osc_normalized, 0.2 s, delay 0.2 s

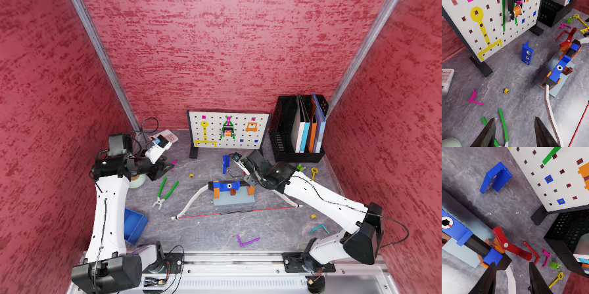R 309 -84 213, 65 5 -76, 62 -60 50, 35. L 290 255 295, 55 -54 -64, -71 -70 -1, 44. Camera -111 64 879, 63 -2 -77, -1 -100 2

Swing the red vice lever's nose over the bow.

[0.018, -0.036, -0.014, 0.103, 0.020, -0.193, 0.28, 0.000, 0.000, 0.000, 0.000, 0.000, 0.000, 0.10]
